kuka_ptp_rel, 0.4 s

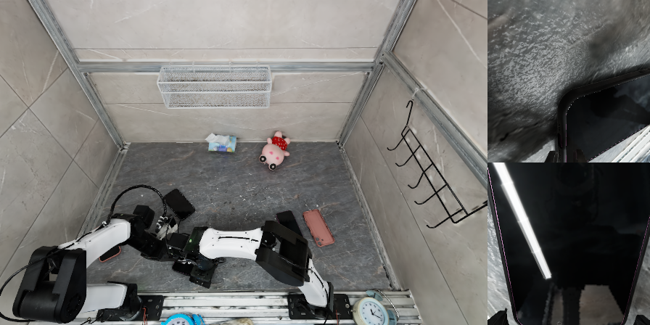R joints 73 118 85 -58 0 0, 111 59 26, -1 -1 -100, 95 -30 -1, 80. L joints -6 77 33 -51 32 12, 151 200 29, -14 -51 -85, -24 -81 53, 13. Camera -117 -57 888, 64 -1 -77, -1 -100 0

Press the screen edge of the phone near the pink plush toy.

R: PTP_REL {A1 0.03, A2 0.03, A3 -0.06, A4 0.04, A5 0.00, A6 0.03}
R: GRIP(80.8)
L: PTP_REL {A1 0.24, A2 0.14, A3 0.05, A4 -0.10, A5 -0.03, A6 0.30}
L: GRIP(12.2)
